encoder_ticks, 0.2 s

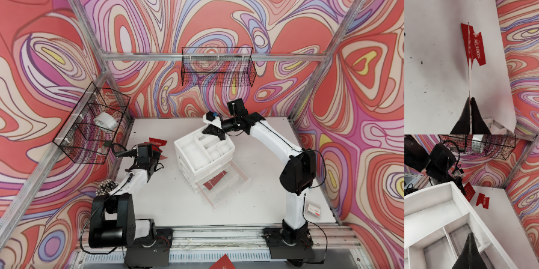R joints 29 116 111 -39 -49 -45, 390 58 269, 4 90 -44, 99 2 13, 0. L joints 1 77 38 -4 -2 -68, 364 322 103, 73 5 -69, 66 -34 67, 1. Camera -123 75 879, 63 -1 -77, -1 -100 0
2379,3367,3306,1604,1486,1535,0,2063,2924,2476,2003,2030,1277,1

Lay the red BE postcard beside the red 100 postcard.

2377,3385,3294,1571,1503,1532,0,2110,2981,2462,2117,2042,1230,0
